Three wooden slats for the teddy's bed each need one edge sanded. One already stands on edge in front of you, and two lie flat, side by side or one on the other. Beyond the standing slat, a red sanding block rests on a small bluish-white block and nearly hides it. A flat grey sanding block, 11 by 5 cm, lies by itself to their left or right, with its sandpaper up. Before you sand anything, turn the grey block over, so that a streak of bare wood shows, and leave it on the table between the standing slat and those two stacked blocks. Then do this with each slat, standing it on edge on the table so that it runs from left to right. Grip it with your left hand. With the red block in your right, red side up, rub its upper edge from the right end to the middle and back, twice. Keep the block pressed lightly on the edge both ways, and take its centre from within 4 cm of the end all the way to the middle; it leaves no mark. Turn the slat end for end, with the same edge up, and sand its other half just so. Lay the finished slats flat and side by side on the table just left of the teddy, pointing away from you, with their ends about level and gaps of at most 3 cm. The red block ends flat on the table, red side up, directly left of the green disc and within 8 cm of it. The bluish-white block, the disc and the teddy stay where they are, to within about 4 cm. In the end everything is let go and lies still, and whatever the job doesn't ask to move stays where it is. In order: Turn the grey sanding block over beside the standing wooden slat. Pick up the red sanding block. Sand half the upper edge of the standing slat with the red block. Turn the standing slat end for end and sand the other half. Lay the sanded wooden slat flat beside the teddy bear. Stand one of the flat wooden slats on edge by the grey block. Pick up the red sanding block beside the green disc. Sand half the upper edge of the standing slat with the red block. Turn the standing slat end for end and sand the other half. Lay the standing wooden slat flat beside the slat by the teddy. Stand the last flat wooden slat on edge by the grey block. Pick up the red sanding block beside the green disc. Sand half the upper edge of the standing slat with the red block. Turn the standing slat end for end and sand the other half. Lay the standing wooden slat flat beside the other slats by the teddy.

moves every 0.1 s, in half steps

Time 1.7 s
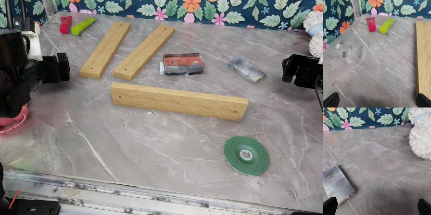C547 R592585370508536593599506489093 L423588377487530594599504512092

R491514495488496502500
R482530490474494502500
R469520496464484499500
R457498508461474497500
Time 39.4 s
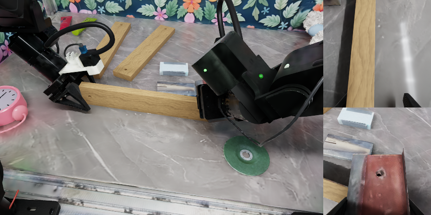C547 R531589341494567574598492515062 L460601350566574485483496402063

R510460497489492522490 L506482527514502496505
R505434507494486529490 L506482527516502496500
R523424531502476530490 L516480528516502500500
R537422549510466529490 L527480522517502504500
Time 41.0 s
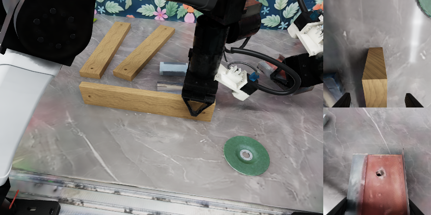C547 R574583356477572565594499534062 L523596343500600500478501402066

R485444538525494505490 L504532501505488518500
R490458530519496503490 L501526504504492512500
R492474517512498502490 L501516504505494507500
R495488509506500501490 L503510506505496503500
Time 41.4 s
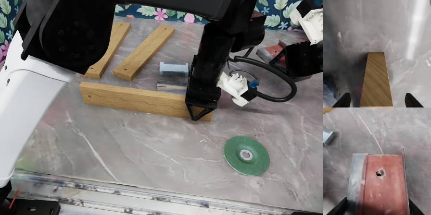C547 R572577361474565571593498536062 L523599342493600500483499401066

R499494504 L503508506
L505508505
L505508505
L505508505
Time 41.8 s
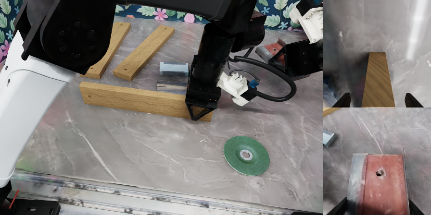C547 R571576361473564572593497537062 L523600343493600501484500401066

L503506504
L502506502
L504502501
L504502501
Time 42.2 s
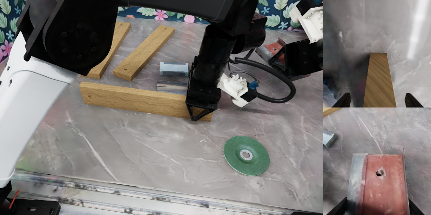C547 R571576362473564572593497537062 L523600343492600502484501401066

L502502502
hold
hold
hold
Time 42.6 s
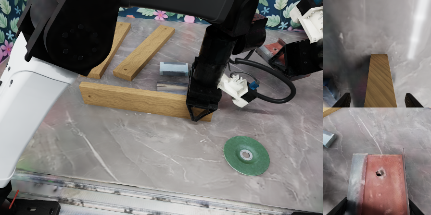C547 R572576362474564572593497537062 L523600343492600502484501401066

hold
hold
hold
hold
L498500500500500500460
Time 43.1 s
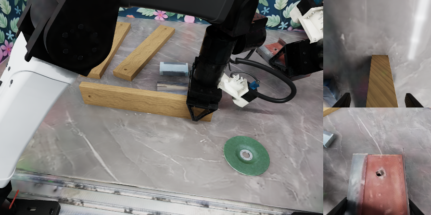C547 R572576362474564572593497536062 L523600343493600502484501401066

L498500500500500500460
L498500500500500500460
L498500498500500502473
L498500498500500502482
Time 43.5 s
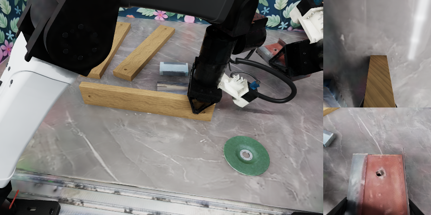C547 R572577361474564572593497536062 L523601343493600502484501401019

L498500500500500502482
L498500498500500500482
L493490495499500504490
L486482490495500507490
L483462496497494505490
L480442503496486503490
L458432528498464500490
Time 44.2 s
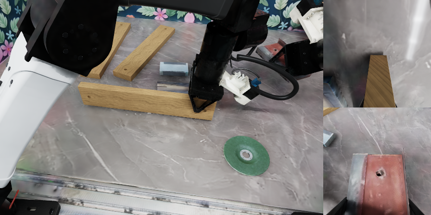C547 R572577361474564572593497536062 L524598343494600501487500401019

L434428546498446500490
L397438569497420505490
L377438584499402504490
L383436583500392502490
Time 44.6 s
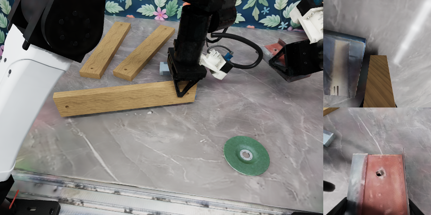C547 R572577361474564572593497536062 L510596356492600496526498403019

L394436578502390500490
L409438568502390498490
L418444560502390498490
L422454549499388496490
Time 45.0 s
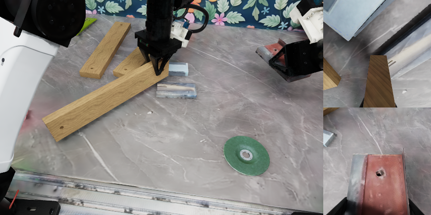C547 R572577361474564572593497536062 L497593369495600497568501427019

L423466539495388497490
L427474527493386497490
L432474520495386495490
L440474505495386493490
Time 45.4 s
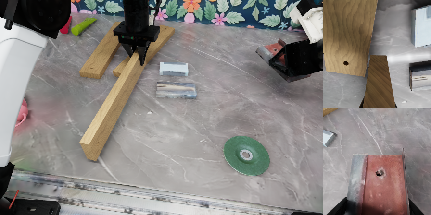C547 R572577361474564572593497536062 L483593378498600495598501481019

L445472494497384490490
L453458480501384490490
L458448476506384487490
L462446461508382487490
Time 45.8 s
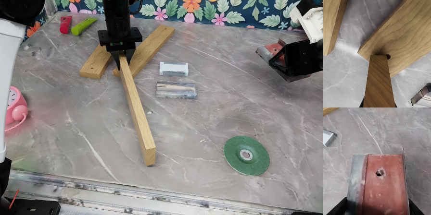C547 R572577361474564572593497536062 L472594374499600494593503536019

L465452451506382485490
L467458440506382485490
L470462434506384485490
R512504500503518492490 L476468431506390483490
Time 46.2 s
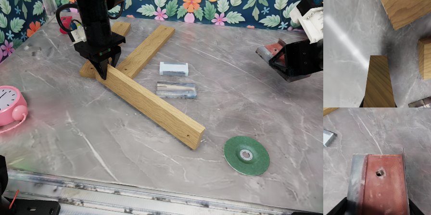C547 R572577361474564572593497536062 L465593363501600495565503576019

R526508500503536481490 L480470434508394483490
R495516477502554484490 L489482453508414483490
R465530452498564488490 L498494472508432483490
R435542426497574492490 L509508495508458483490
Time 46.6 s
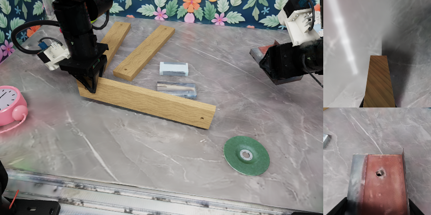C547 R563577358490565576597490521062 L459595350502600497524502597019

R433546415495586491490 L513516508508476485490
R434542417497594492490 L518514514508490485490
R435524426501598494490 L516512516508496487490
R432500447515600504490 L512512514507498489490
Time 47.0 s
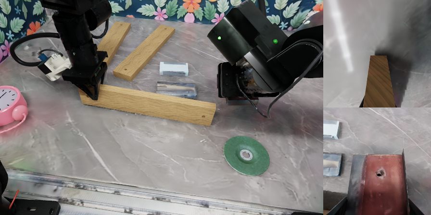C547 R540582346513570570599490491062 L460599350505600498519501598019

R429490456522600511490 L510514513505498491490
R449494467522584511490 L506510511503498493490
R472500472520568509490 L503510510
R515502478514546498490 L503506510
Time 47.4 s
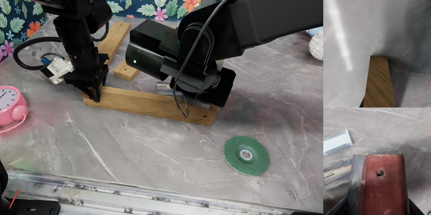C547 R523581343528569567590506457062 L461601350507600499519500598019

R540502484510530488490 L501502508
R543502490506516483490 L501502508
R534504495505508479490 L501502508
R528504496503502479490 L501502508
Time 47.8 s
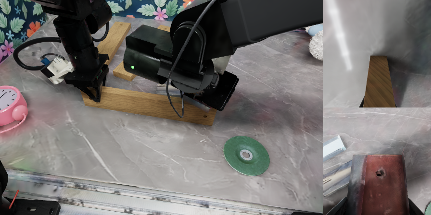C547 R526581342533568565585509448062 L461601350507600499519500598019

R526504498503500479490 L501502508
R522504497501500482490 L499502508
R518504497500500486490 L499502506
R512504496501498490490 L499502504
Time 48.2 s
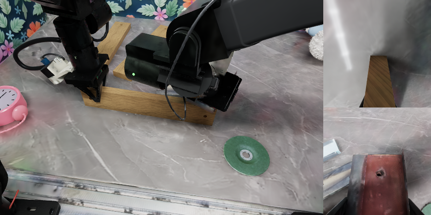C547 R528581342538565566585504448062 L461601350508600499518500598019

R506502497 L499502504
R504502497 L499502504
R502502498
hold
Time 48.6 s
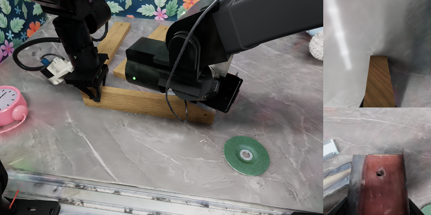C547 R529581342539564566586502448062 L461601350508600499517500599019

hold
hold
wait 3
R500512500
R500526500
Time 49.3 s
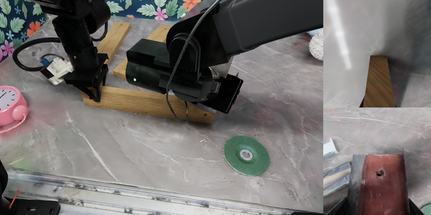C547 R529582341539564566586501448063 L461601350509600499517500599019

R498532500
R494530503
R490528503
R490528503
